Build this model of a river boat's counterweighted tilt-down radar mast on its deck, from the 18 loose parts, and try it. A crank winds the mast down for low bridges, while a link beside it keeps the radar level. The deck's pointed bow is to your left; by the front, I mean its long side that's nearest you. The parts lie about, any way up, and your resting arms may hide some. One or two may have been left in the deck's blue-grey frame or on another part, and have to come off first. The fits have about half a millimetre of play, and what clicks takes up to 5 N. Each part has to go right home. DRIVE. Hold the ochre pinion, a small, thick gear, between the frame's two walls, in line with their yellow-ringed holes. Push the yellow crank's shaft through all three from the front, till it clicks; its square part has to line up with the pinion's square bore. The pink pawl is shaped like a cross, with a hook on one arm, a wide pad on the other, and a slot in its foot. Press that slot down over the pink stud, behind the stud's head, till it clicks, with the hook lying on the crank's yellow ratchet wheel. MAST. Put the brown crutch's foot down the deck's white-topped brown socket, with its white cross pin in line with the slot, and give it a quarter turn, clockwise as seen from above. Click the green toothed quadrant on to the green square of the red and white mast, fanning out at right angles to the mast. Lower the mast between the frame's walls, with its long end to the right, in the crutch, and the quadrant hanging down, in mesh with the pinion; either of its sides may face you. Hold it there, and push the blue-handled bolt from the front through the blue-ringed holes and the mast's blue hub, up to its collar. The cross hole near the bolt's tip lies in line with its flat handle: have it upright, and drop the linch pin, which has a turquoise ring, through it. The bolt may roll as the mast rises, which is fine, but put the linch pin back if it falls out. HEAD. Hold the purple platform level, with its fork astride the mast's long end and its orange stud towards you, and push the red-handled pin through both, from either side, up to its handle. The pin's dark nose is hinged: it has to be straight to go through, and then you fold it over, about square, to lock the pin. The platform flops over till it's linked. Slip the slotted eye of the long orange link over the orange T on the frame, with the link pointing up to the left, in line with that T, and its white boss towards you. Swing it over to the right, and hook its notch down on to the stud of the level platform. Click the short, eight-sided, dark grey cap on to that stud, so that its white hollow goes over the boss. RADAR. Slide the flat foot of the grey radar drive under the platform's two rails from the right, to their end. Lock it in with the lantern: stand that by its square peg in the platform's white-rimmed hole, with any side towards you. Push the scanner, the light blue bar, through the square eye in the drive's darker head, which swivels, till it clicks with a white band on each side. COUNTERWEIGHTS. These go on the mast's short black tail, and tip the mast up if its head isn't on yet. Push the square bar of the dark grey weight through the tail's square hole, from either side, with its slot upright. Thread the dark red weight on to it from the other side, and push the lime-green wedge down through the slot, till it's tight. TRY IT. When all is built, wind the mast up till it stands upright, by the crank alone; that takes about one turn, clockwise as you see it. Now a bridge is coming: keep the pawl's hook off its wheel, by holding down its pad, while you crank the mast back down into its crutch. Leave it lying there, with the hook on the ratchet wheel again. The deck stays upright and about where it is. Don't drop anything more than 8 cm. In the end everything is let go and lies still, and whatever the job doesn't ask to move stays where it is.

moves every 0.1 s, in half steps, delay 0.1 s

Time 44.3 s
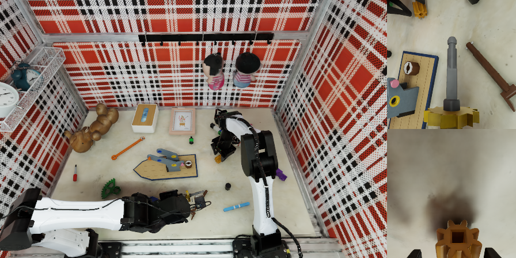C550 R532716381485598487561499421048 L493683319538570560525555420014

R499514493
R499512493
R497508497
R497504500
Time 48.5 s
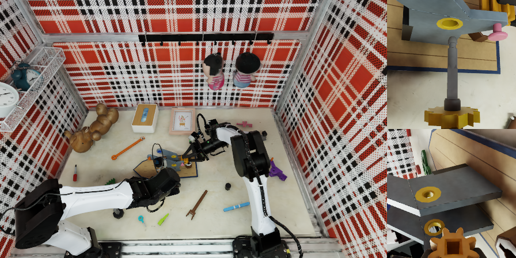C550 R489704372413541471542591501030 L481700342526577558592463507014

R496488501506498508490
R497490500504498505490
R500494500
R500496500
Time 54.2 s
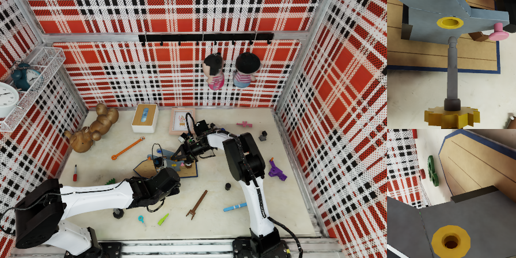C550 R476705371412539472539592504030 L481701343526577558592462508014

L499500514
L504498507
L508496504
L511496501503506497490
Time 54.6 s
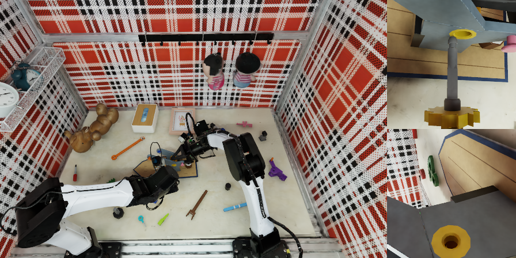C550 R476705371412539472539592504030 L479702345524577559593464510014

L513496500503506497490
L513496500503506497490
L513494500503506497490
L510494500
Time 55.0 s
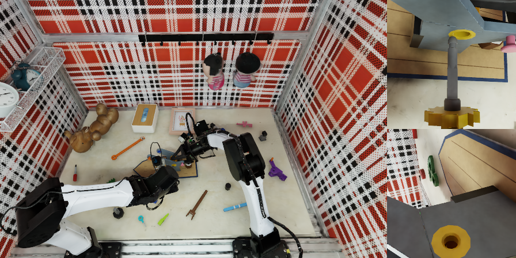C550 R476705371412539472539592504030 L479701345524577559593463510014

L509496498
L506498498
L505500496
hold
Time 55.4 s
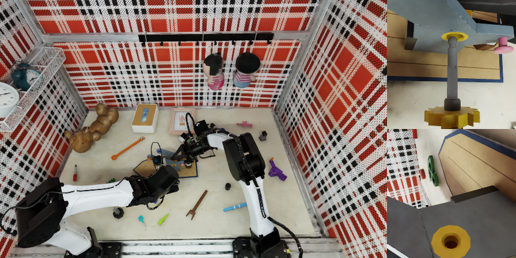C550 R476705371412539472539592504030 L480701345526576559592463508014

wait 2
L500500500
L501498502
L500498503
L500498503
L499498506
L499498506
L501498507
L501498507
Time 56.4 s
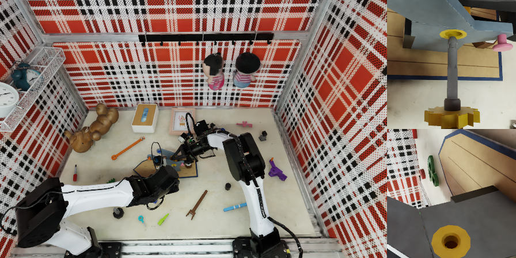C550 R476705371412539472539592504030 L480701345526576559592462507014

L499498508
L500498510
L499498511
L499498511
L499496511
L500496510
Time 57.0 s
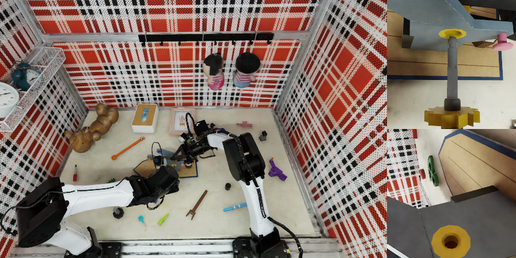C550 R476705371412539472539592504030 L480702345527577558593463507014

L500496510
L500494510
L502492509
L504492507
L502494506
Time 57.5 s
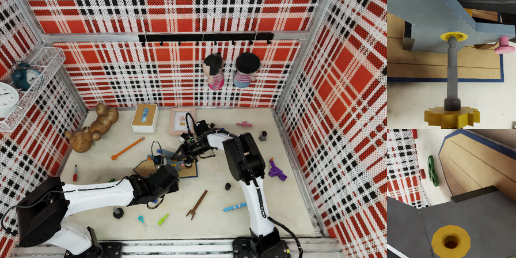C550 R476705371412539472539592504030 L480701346526577559593463507014

L503496500
hold
hold
hold
R500498500
R500498503
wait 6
L495500504
L495500507
L496500508
L496500508
L498500510
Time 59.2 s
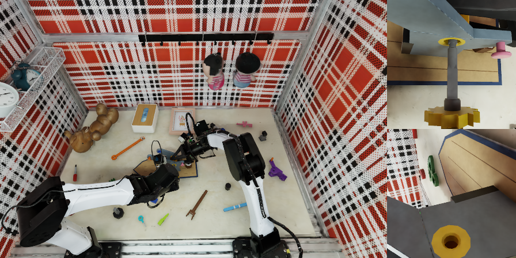C550 R476705371412539472539592504030 L480701347526576559592462508014

L498502510
L498502510
L498502510
L500504510
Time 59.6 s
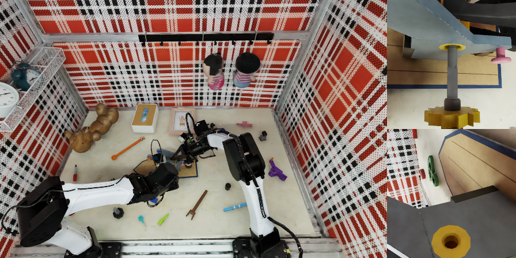C550 R476705371412539472539592504030 L480701347526576559592462508014

L500504513
L500502516
L498502517
L500500518
